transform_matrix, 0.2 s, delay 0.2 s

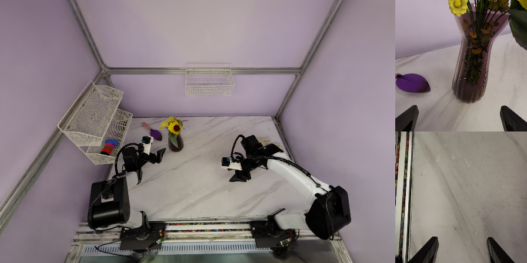R 211 -115 152, -2 54 -84, 100 -3 -4, 55. L 384 268 144, 83 -48 -27, -49 -87 4, 91. Camera -127 59 890, 64 -2 -77, -2 -100 1
right matrix: 0.048 0.999 -0.016 0.211 0.840 -0.032 0.541 -0.115 0.540 -0.040 -0.841 0.152; gripper: 0.055
left matrix: 0.255 -0.489 0.834 0.384 -0.095 -0.871 -0.481 0.268 0.962 0.043 -0.269 0.144; gripper: 0.091

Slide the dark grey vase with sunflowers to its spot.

right gripper: 0.056
left matrix: 0.032 -0.619 0.785 0.388 0.000 -0.785 -0.619 0.253 1.000 0.020 -0.024 0.174; gripper: 0.093
